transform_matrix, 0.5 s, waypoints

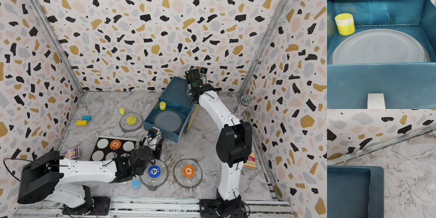R 524 -226 240, 73 -32 -61, -39 -92 2, 43. L 253 -10 188, 89 -39 -24, -41 -91 -1, 40. Camera -139 -43 866, 64 1 -77, 2 -100 0
right matrix: 0.567 -0.386 0.728 0.524 -0.221 -0.922 -0.317 -0.226 0.793 0.019 -0.609 0.240; gripper: 0.043
left matrix: 0.218 -0.405 0.888 0.253 -0.103 -0.914 -0.392 -0.010 0.971 -0.006 -0.241 0.188; gripper: 0.040

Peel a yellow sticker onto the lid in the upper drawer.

right matrix: 0.626 0.006 0.780 0.437 0.045 -0.999 -0.028 -0.129 0.779 0.052 -0.625 0.338; gripper: 0.044
left matrix: 0.454 -0.156 0.877 0.209 0.041 -0.980 -0.196 0.071 0.890 0.124 -0.439 0.169
